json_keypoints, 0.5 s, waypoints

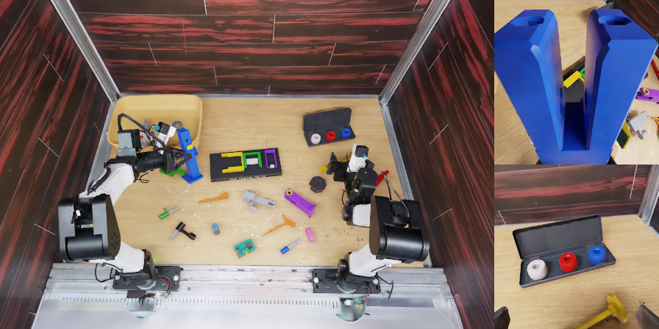R 385 -337 112, 97 -2 -23, -4 -100 -8, 95. L 362 204 151, 45 -77 -45, -62 -63 47, 34. Camera -137 -15 981, 49 2 -87, 2 -100 -1
{"right": {"points": [268.7, -333.8, 139.7, 387.7, -279.6, 115.9, 382.8, -393.8, 107.1]}, "left": {"points": [308.2, 296.1, 205.1, 345.4, 186.4, 163.4, 378.9, 221.0, 138.0]}}

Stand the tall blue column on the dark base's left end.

{"right": {"points": [268.7, -333.8, 139.7, 387.8, -279.6, 116.0, 382.9, -393.8, 107.2]}, "left": {"points": [372.0, 260.3, 186.6, 384.0, 144.9, 154.3, 403.5, 149.2, 152.6]}}
